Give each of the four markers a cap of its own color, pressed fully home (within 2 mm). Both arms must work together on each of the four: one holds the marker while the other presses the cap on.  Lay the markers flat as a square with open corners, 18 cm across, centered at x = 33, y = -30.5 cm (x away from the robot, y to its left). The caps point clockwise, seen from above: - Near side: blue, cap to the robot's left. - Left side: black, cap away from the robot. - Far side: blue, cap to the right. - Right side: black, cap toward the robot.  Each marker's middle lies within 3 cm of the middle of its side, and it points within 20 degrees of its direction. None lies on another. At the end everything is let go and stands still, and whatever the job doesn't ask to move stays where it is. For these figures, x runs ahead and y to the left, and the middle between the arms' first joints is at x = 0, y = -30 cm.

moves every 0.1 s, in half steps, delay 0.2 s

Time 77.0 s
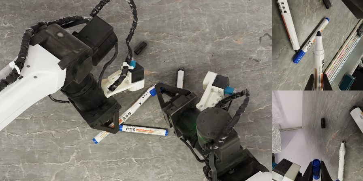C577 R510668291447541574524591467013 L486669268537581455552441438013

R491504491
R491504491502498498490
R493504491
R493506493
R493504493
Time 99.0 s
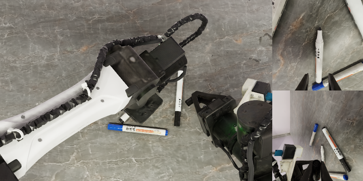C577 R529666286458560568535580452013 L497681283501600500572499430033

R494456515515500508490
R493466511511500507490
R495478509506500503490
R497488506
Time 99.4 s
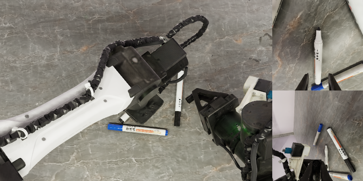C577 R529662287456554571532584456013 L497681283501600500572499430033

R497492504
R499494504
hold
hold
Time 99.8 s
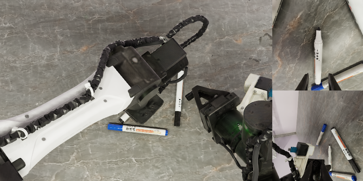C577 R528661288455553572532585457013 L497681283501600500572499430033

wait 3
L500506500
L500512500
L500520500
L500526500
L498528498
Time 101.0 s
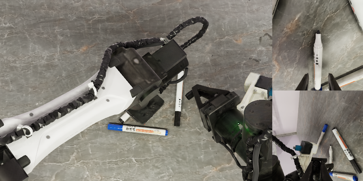C577 R528660288455553572532585458013 L498684283501600500572499430033

L496524497
L494522497
L493518495
L493514495
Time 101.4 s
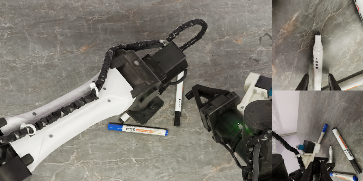C577 R528660288455553572532585458013 L498686283501600500572499430033

L493514495
L493512495
L493512495
L496506497
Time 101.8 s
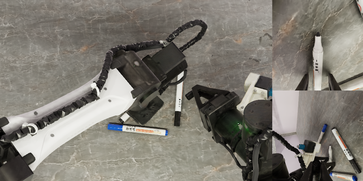C577 R528661288455553572532585457013 L498687283501600500572499430033

hold
hold
hold
L500500500500500502467
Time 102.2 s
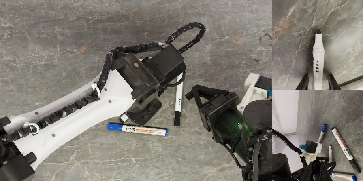C577 R528661288455553572532585457013 L497688282501600500572500430033

L500500500498500502467
L500500500498500500486
L500500502500500500488
L500500500500500500488
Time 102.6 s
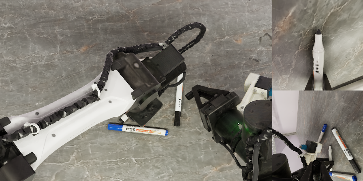C577 R528661288455553572532585457013 L497688282500600500572500430013

L500500500500500500488
L500482500
L500464502
L500450500496500497490
L502440500493502491490
R488504502 L495440493486504484490
R476510503 L490436483481506478490
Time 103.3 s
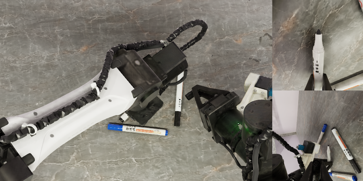C577 R528661288455553572532585457013 L498684283500600499572500430013

R467514506 L481432480478506473490
R463510509 L479426477477508467490
R464502515505504505490 L475432467475510465490
R466498519507506507490 L475444461473510465490
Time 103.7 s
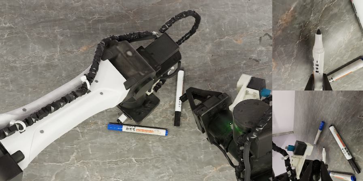C577 R524665287455556569535582455013 L495680281507599489571487430013

R466496519507506507490 L476454459473512465490
R466496517507508507490 L479456460473512465490
R468496516507508507490 L483454462475512465490
R472496516507508505490 L487454465477510467490
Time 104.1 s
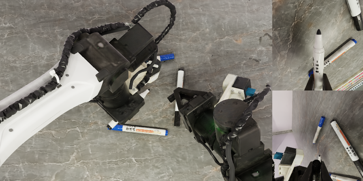C577 R519667288454556569535583456013 L490677276518595475566469432013

R482494514507508505490 L492456473484508472490
R486492514507506505490 L495458474489508475490
R485492512507506505490 L493460477491506477490
R483494510505506505490 L491460475491506479490
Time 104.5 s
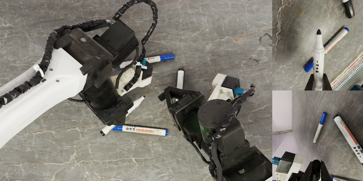C577 R515669289455555570534583456013 L488675272526590464561456434013

R481496509505504505490 L489458479491504481490
R483496510505504505490 L489456479494502483490
R485498510505506505490 L489458481494502483490
R489494508505506505490 L492460483496502484490
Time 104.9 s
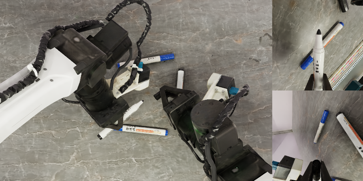C577 R512670290455555570534583456013 L487674270529587460558451435013

R493492507505504505490 L494464489498502486490
R497488506505504505490 L497468490498502488490
R499490506503504504490 L497468490498500488490
R499492506503504504490 L497468490500500488490
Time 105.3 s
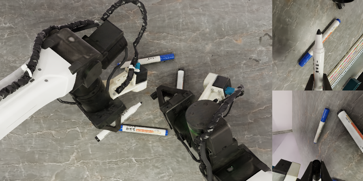C577 R511670290455555571534584457013 L486673270529587459557450435013

R499492506503504504490 L497468492500500488490
R501496504 L499472494501500490490
L502482498499500494490
L502496498
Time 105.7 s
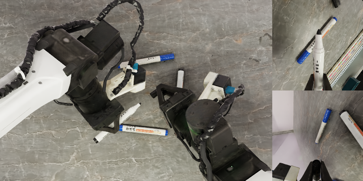C577 R511669291455553572532585457013 L486669269533585460555448435013

hold
hold
hold
hold
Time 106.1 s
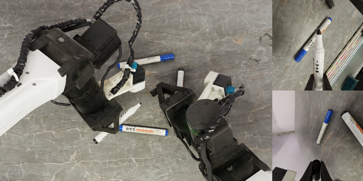C577 R511669291455553572531585457013 L486669268534585459554447435013

hold
hold
hold
hold
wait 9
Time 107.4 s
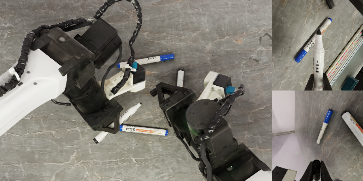C577 R511669291455553572531585458013 L486669269534585459555447435013

R493502493
R486502488500496500490
R482502484500494500490
R482502486500494500490
R482500486500494500490
R480498486500494500490
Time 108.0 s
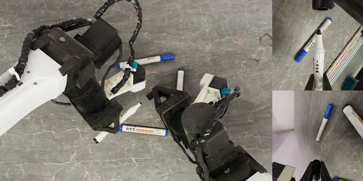C577 R508669289453553571533585458013 L486669269534585459555447435013

R480498486500494500490
R480498486500494500490
R478500483
R480500483498498502490
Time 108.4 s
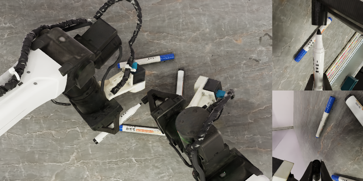C577 R505669287451553569535585460013 L486669268534585458555447436013

R482500482
R482500484
R468500472497490504490 L514498514507500493490
R459500465495482507490 L525494525512500486490
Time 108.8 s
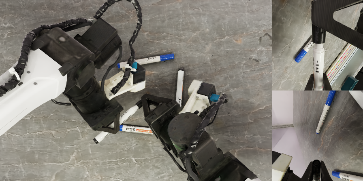C577 R502669284450553569534585459013 L486669269534585459555447435013

R464500468495480507490 L526494527512500484490
R454498458493474509490 L535490536517500480490
R445498451491468511490 L544486543521500475490
R438496444489464511490 L549484550523500473490
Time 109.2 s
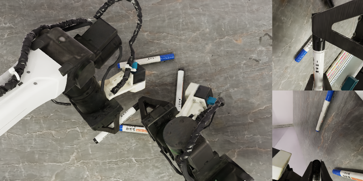C577 R501669284451553569533585459013 L486669268534585459555447435013

R436496440490462513490 L553482554524500471490
R431496436488460514490 L558480557526500468490
R429496433488458514490 L560478561528500468490
R426496429488456516490 L565476564530500466490
R422496426486452516490 L567476568532500464490
R417494420486450518490 L572474571533500461490
R417494418486448518490 L574472573535500459490
R417494420486450518490 L574472573535500459490
R417494420486450518490 L574472573535500459490
R417494420486450518490 L574472573535500459490
R417494420486450518490 L574472573535500459490
R417494420486450518490 L574472573535500459490
R417494420486450518490 L574472573535500459490
R417494420486450518490 L574472573535500459490
R417494420486450518490 L574472573535500459490
R431496434488458514490 L560478561530500466490
R445496449489466511490 L549484548523500473490
R459498461493474509490 L537488536517500480490
R471500476495484505490 L523494525512500486490
R493500491498494500490 L507498507505500495490
R513500508502506498490 L491502491497500504490
R511500507502506498521 L491502491
R509500505502504498520 L493502493
R509500505502504498517 L493502493
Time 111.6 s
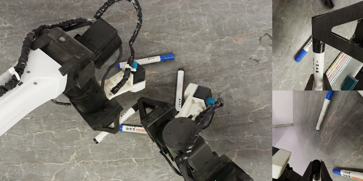C577 R501669283450553569533585459016 L486669269534585459555447435013

R506500503 L493502493
R506500503 L495502493
R506500503 L495500493
R515486478500500500500 L497500494498500500490
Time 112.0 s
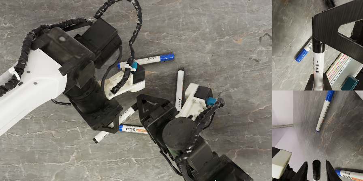C577 R501669284451553570533585459032 L486669269533585459555447435013

R526470454498496500500 L502500498500500498490
R524464454 L502500500
R526468466496496499500 L498508516506488503490
R531496476489496491500 L494516531513476510490
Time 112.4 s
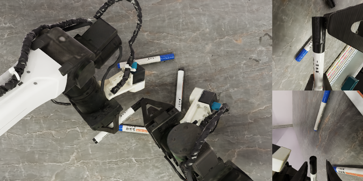C577 R505665280451552570533586460032 L486669269533585459555447435013

R541516476478498483500 L490524544520466516490
R545514476471496478500 L487522552525460519490
R547508476467496476500 L488514560527458521490
R544498478467496476500 L488506566529456520490
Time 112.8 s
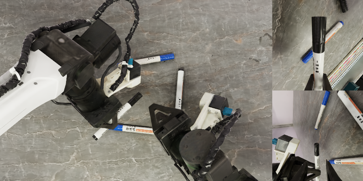C577 R511666277455561566538579453032 L484675273529590468569457442013

R545498474467494476500 L488506564529454520490
R546504470464494474500 L488508562527454523490
R546506468462494473500 L487510558525454523490
R544502468462494475500 L489512554523454525490
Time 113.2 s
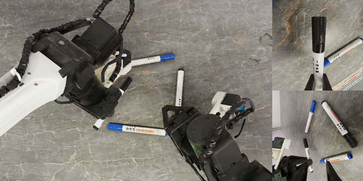C577 R516665276462572558545569443032 L482677280524595482583470452013

R542506468462494475500 L492518547520454528490
R542514466462496475500 L494524543518456528490
R540514465465496476500 L500528534516456528490
R536510465469496482500 L503524526516460526490
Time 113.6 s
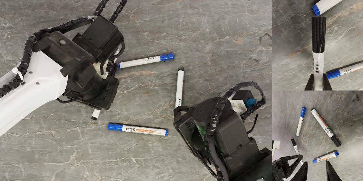C577 R523665274472585545553553434032 L478681287511599493596488473013

R529504472476496487500 L505514522513468521490
R523502475481496490500 L504510518512480513490
R519500477485496494500 L504510514509488507490
R520498481487498496500 L505514507508494503490
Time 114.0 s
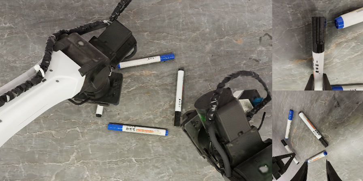C577 R527666272477590538557544430032 L478684289502600497599498487013

R514496484490498497500 L507512507506498501490
R508494487492498499500 L506516503
R502492488492498501500 L504520499
R503490490494498501500 L504520499
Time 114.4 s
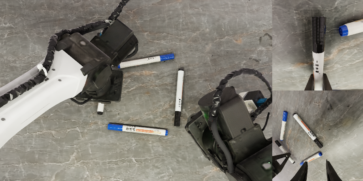C577 R529667271479591536558541430032 L479685290502600499599498489013

R501490490494498501500 L504516497
R501490490 L504510497
R501492492 L502508498
R501494494 L502508498
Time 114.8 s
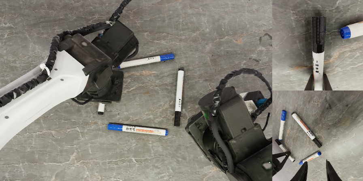C577 R529667270479592534559540429032 L479687290502600499599498489013

R501496496 L502508498
L502506498
L502504498
hold
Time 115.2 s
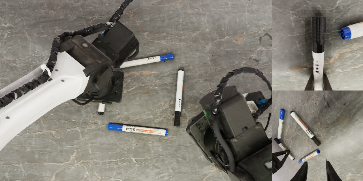C577 R529666269479592532559538429032 L479687290501600500599499489013

hold
hold
hold
hold
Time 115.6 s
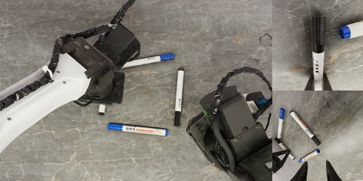C577 R529666269478592532559539429032 L479688290501600501599499489014

hold
hold
L500500500500500500523
L500500500500500500523
L500500500500500500519
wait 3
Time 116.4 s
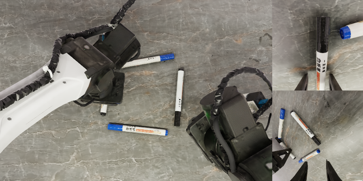C577 R529666269478592532559539429032 L479688290501600501599499489034

L500482500
L500464500
L500448500
L503434504
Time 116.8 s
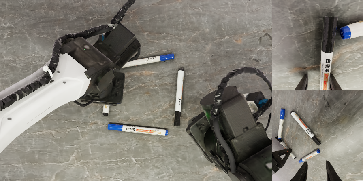C577 R529666269478592532559539429032 L479687289500600500599500489034

L501426506
L495424505
L485420508
L479418511505500495500
